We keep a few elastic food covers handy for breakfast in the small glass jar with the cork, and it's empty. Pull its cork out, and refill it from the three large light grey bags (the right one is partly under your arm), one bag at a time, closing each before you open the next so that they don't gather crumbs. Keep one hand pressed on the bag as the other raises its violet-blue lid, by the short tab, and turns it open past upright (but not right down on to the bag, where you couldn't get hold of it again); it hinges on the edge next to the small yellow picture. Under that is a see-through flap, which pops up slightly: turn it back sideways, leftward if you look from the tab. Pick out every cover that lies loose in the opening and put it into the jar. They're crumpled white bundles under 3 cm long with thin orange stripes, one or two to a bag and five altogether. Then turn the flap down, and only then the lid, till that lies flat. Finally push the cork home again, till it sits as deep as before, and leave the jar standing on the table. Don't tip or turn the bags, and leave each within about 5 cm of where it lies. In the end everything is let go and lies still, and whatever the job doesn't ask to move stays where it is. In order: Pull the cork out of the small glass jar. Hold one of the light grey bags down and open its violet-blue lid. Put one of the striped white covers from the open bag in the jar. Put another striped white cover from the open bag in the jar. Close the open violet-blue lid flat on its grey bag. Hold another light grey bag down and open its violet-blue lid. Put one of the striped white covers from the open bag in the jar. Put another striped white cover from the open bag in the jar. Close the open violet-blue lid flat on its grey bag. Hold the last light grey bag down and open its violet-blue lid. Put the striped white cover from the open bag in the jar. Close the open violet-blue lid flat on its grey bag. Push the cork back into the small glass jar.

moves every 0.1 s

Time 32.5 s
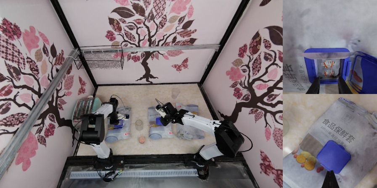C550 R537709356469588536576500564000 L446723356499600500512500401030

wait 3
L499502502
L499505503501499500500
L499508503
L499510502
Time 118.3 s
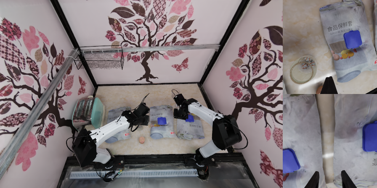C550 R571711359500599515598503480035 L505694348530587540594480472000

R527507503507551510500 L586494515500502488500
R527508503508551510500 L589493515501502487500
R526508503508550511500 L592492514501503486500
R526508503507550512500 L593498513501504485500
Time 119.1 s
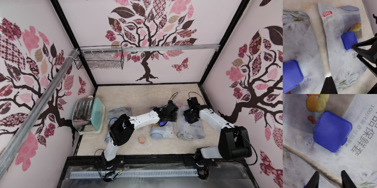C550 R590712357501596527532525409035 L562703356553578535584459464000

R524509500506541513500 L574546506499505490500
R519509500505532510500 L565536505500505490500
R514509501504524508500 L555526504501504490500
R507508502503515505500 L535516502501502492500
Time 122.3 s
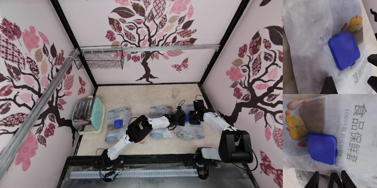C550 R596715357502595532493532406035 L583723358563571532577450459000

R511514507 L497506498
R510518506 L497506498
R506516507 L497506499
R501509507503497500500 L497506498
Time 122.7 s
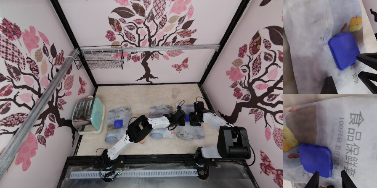C550 R599721356503596529492530405035 L583723358563571533577450459000

R500505508503498500500 L497506499
R500501508503498500500 L497505499
R499500506502498500500 L497505499
R499499504 L498505499
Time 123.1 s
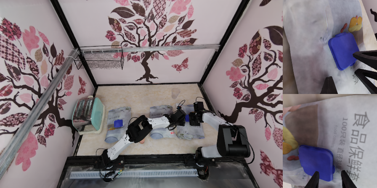C550 R599722357503595530492530405035 L583723358563571533577450459000

R499499503 L498504499
R499498503 L498504499
R499498503 L499504499
R499498503 L498504499
R499498503 L499504499
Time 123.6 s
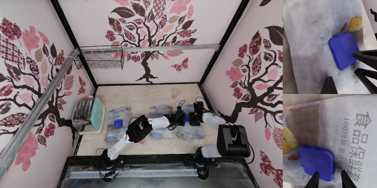C550 R599722357502595531493531405035 L583723358563571533577450459000

R500499502 L499504499
R500499502 L498503499
L499503499
L499504499
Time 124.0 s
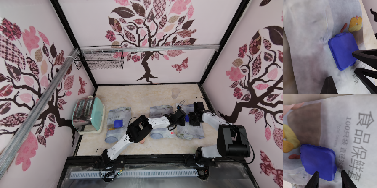C550 R599722358502595531494532405035 L583723358563571533577450459000

L499503499
R501502502 L499505499
R501505503 L499506499
R501506504 L499506499
R500505505 L499506499
R500503506 L499505499
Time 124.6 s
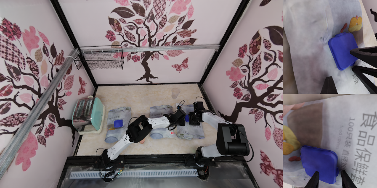C550 R599723359502595532494532405035 L583723358563571533577450459000

R500504506 L499506499
R501504507 L499506499
R501504507 L499506499
R501503507499500500500 L499505499
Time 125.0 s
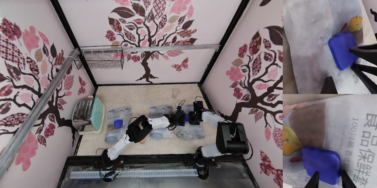C550 R599723360502595531494531405035 L583723358563571533577450459000

R501503507498500500500 L499506499
R501497508 L499505499
R501492509 L499506499
R501485511 L499506499
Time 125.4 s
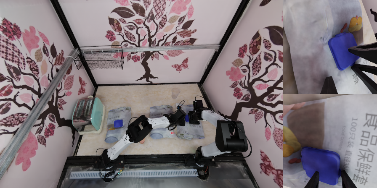C550 R599723360501596527494527404035 L583723358563571533577450459000

R501478513504500500500 L499505499
R500478505506500499500 L499505499
R499480496508500499500 L499506499
R499488493508500499500 L499506499
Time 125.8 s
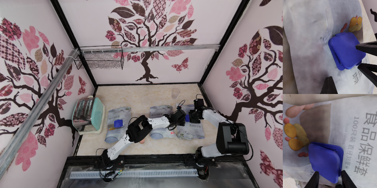C550 R599718360502595531494531405035 L583723358563571533577450459000

R499500489505500499500 L498506499
R499512492500500500500 L499506499
R500516498498500500500 L499505499
R500509506498500500500 L498506499
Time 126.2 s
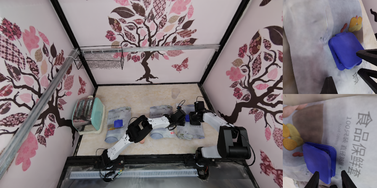C550 R599721358502595532494532405035 L583723358563571533577450459000

R500505509497500500500 L499506499
R501493513 L499506499
R501482519 L499506499
R501477520 L499506499
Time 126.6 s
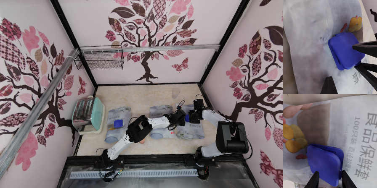C550 R599721361502596530494530405035 L583723358563571533577450459000

R501478520 L498506499
R502478525502500500500 L498506499
R502480525 L498506499
R502486524 L498506499
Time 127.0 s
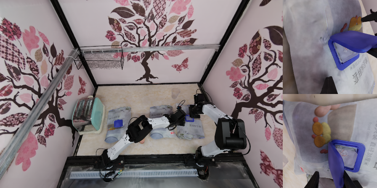C550 R600713370502595532494532406035 L583723358563571533577450459000

R502490525 L498506499
R502492527499500500500 L498506499
R502493528 L498506499
R502498527 L498506499
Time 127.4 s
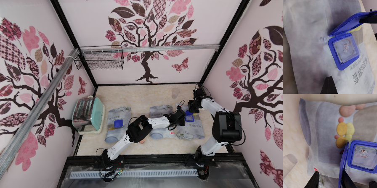C550 R600711380502595532494532406035 L583723358563571533577450459000

R502502526 L498506499
R501507514497499500500 L496495497498500503500
R500509504495498500500 L494485496497500504500
R497493498498491500500 L496471497498500503500
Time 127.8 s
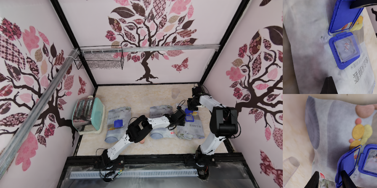C550 R601714384501595530495530405035 L583724358561572532578452460000

R494478498500485500500 L500456499500500500500
R496476491502474501500 L502456501
R500478484503466502500 L505456503502500495500
R503484475504459503500 L507457504503500493500
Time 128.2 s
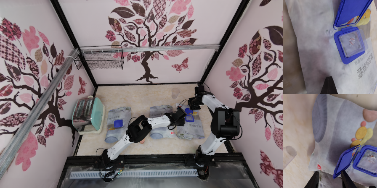C550 R601709383493595531516532407035 L580724357556577529581455462000

R502490470504456503500 L509455505504500492500
R498497468504453503500 L510455505504500491500
R496498470507452503500 L510455505504500491500
R495499473510451504500 L510457506504500491500
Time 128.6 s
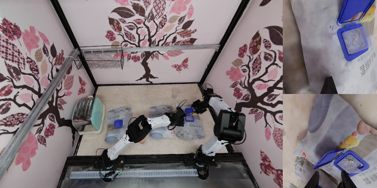C550 R605709375477593528550536421035 L579724356554580528582457463000

R495500474512452504500 L513456508505500489500
R495503476514455504500 L502453508506499492540
R495506477514458505500 L488454508505498496540
R497508483513466505500 L470455504504497499540
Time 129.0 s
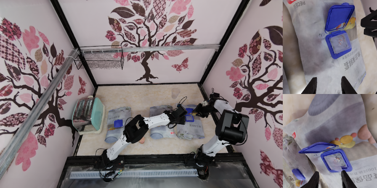C550 R606711369465590527573544448035 L579714356558576529580454461039

R499509490512473504500 L456462499503496504521
R495518493507482504500 L458476501502496505513
R492525493502489505500 L467483506503496504500
R488523495500494504500 L479498508503497504500
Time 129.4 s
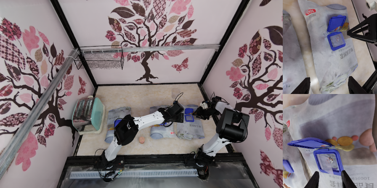C550 R607717366457587525581549467035 L569698353557575532581454463060

R487517498500497504500 L486509507502498504500
R483509499501498503500 L491513507501499504500
R481505499501498503500 L493511508502499503500
R482502499500498504500 L494509509502499502500
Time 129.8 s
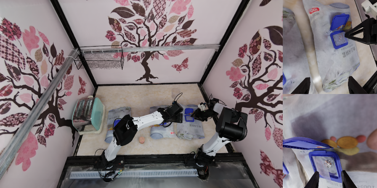C550 R605721365457587524581549469035 L567699353556577532582456463060

R487499500500499504500 L495508509502499502500
R492497501500500504500 L496507508
R492497500500501503500 L499504506
R492497500500501503500 L501504503
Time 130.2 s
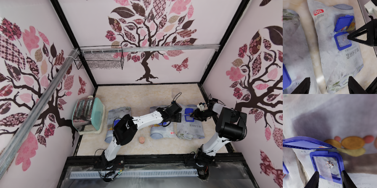C550 R604721365456587524582550470035 L565700355554577534583458464060

R492497499500501503500 L502503502
R493497499500500503500 L502503501
R495497498 L501504500
R497497499 L500504500
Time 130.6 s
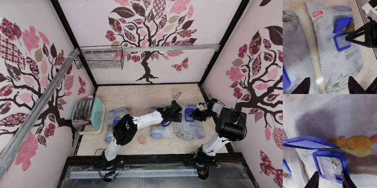C550 R602721365454586524580552470035 L566700355555576534582457463060

R498498499 L500504500
R499498499 L500505499
L500504499
L500504499
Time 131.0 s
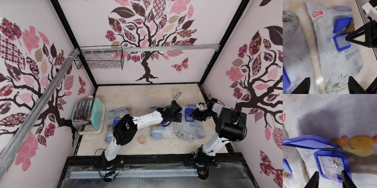C550 R602720365454585525580552470035 L566700355555576534582457463060

L500504500
L500503500
hold
hold
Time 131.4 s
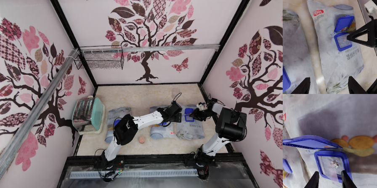C550 R602720366454585525580552470035 L566701355554577534583458463060

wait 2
R496502499499501500500 L482496496500499503500
R491503499 L465494493500499507500
R487501498 L441483489500497509500
R487499499 L427462488502496508500
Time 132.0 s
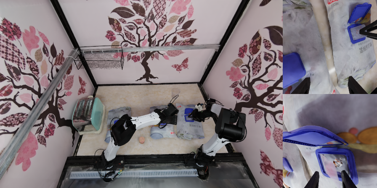C550 R599721364453585523580552469035 L554705352546583532587465466060

R490495501500501500500 L420451488505496506500
R493492503 L419454487505496506500
R494489504500502499500 L416472485504497509500
R493486504 L413489482502497512500
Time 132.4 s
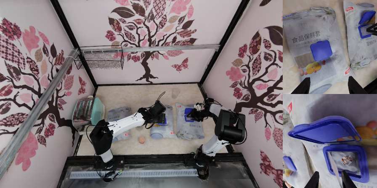C550 R595719364453585523579552469035 L529692349541583538590470469060

R490484506501502499500 L410498480501498514500
R488484508502502498500 L410498480501498513500
R486487509502502498500 L412495481502499512500
R484491509502501498500 L414495481503499511500
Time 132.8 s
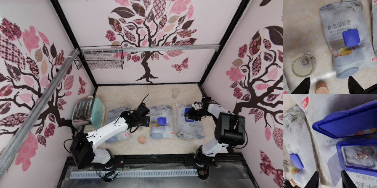C550 R590715364452585523579553469035 L501691345529586541594481473060

R487499500498502497500 L418499483504500510500
R489505492494502497500 L422504484504501510500
R507498493490508493500 L426517484503502511500
R523489496488515489500 L430527483503503511500
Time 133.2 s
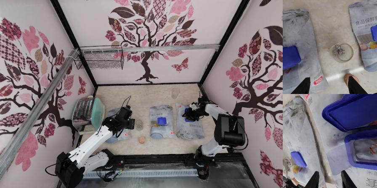C550 R586714362454587518579549464035 L474694342519586547597490478060

R535487502484522481490 L433537481501501510500
R539488507481527476490 L436539482501499509500
R538498507479530473495 L452530486501499506500
R535509505477531473500 L466521491502500504500
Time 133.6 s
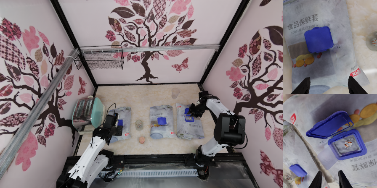C550 R595709365476596514575528440027 L452706336506588547599500488060

R527521502480527476500 L486507498503503501500
R522523503484523478500 L498501501503504500500
R517522501489516483500 L504497502503505499500
R514520501492510488500 L505497501503504498500
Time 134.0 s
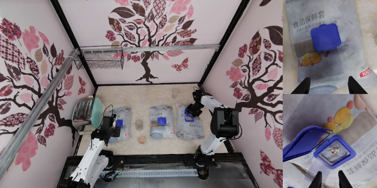C550 R598716365493600501566505425027 L449708336505588547599502487060

R512513501496506491500 L505497501502503498500
R511509502498504493500 L504497500502502498500
R509507503499502494500 L503498500
R508506502499501495500 L502499500
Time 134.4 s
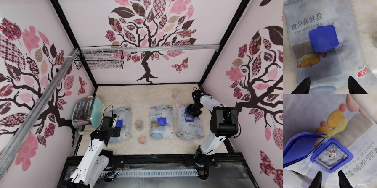C550 R599717365496600500563502422027 L450707336507587549599501485060

R507506502498501496500
R507506501498501496500
R506506501498501496500
R504504502
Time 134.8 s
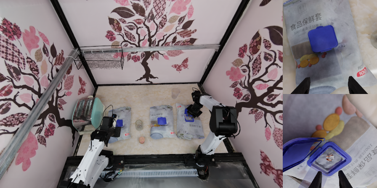C550 R600718365498600498562499422027 L450707336507587549599500485060

R502501503
R501499503
R500499502
R500498502
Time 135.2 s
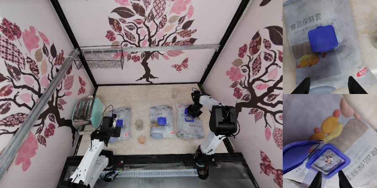C550 R601719365500600497562498422027 L450708336507587549599500485060

R499498502
R499498502
hold
hold
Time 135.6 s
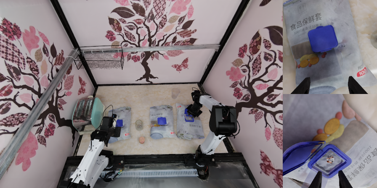C550 R601718366500600498562499422027 L450708336507587549599500485060

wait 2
R499505500501502501500
R499510500502504501500
R499514500501504501500
R498519497
R498520496
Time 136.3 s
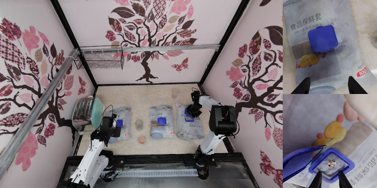C550 R601721366500600500560500420027 L450708336507587549599500485060

R498520495
R498518495
R498516495
R498514495499500501500
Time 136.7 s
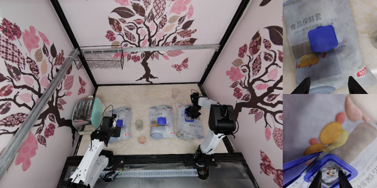C550 R601725366500600499559499419027 L450708336507587549599500485060

R498512494
R499510495
R499507495
R499506495
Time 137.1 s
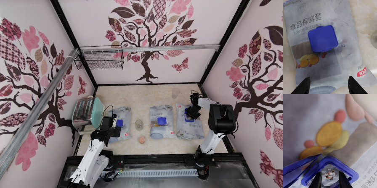C550 R601726365500600499559499419027 L450708336507587549599500485060

R499506496
R498506496
R499505496
R499503497
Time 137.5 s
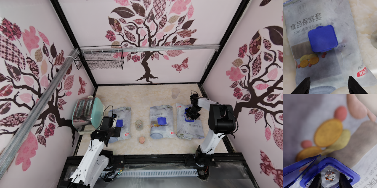C550 R600727365500600499559499419027 L450708336507587549599500485060

R499502497
R500502497
R500502497
R500502497
R500502497
R500502497
R500502497
R500502497
R500502497
R500502497
R500502497498500500494
R500502497498500500494
R500500499499500500488
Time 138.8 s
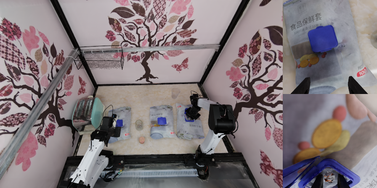C550 R601728365500600499559499419020 L450708336507587549599500485060

R499500500499500500488
R499500500500500501490
R499500501500500501492
R499500501500500500495
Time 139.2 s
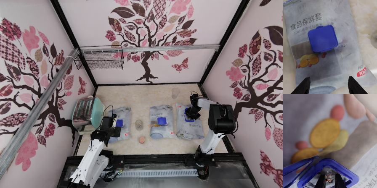C550 R601728364500600498559498419015 L450708336507587549599500485060

R500500501500500500495
R499490496496500501504
R499479490493501501500
R495459490493502501500
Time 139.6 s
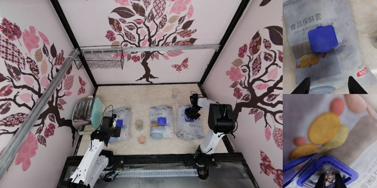C550 R600726363498600494559496419015 L450708336507587549599500485060

R492441492496503500500
R477428497502503500500
R464420500506502500500
R447430497508502501500
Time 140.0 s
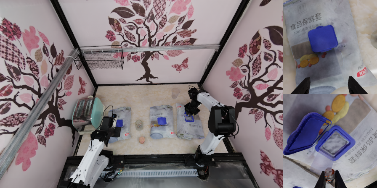C550 R592709365498600495559498419015 L450708336507587549599500485060

R438445493507503501500
R429467484504503501500
R425479481502503501500
R423483483503504502500
